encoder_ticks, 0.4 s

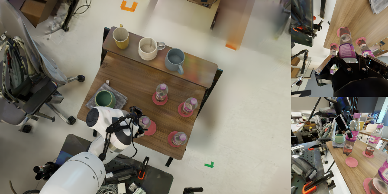R joints 34 10 -31 -141 -59 151 119, 515 -34 196, 25 -47 -85, 88 47 0, 60. Camera 391 -90 1264, 22 10 -97, 40 -91 0
2433,2163,1698,445,1371,3770,3405,60

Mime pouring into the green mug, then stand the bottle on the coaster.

2448,2232,1668,469,1216,3788,3544,19
